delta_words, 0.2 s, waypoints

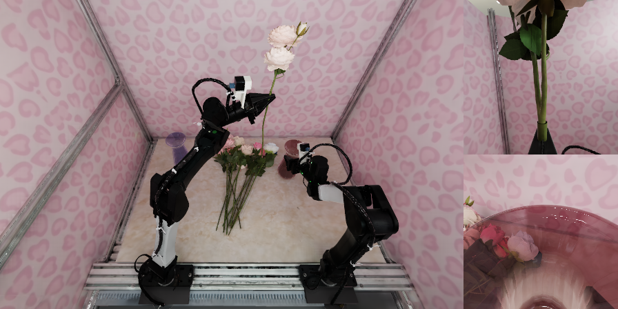R 286 726 593, -27 24 93, 96 1 28, 71. L 120 358 533, 92 -37 12, 16 8 -98, 2. Camera 885, -1 77 64, 100 2 0

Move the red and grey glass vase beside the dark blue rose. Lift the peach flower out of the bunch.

R right 9 down 8 near 5 cw 1 open 22 L right 0 tipaway 0 close 2
